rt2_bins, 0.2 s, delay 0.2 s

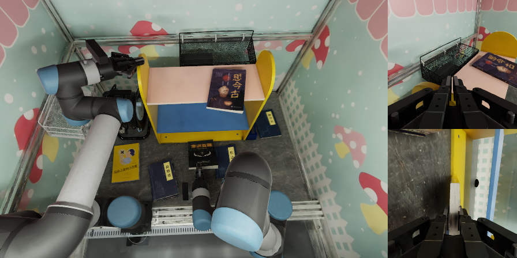R 201 -3 112, 89 -1 -46, 46 0 89, 11. L 465 213 555, 56 -77 -29, -81 -58 -1, 4. Camera -103 46 1075, 48 -3 -88, -4 -100 1

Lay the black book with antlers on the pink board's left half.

0 117 142 166 129 116 128 254 128 128 128 128 128 128 244
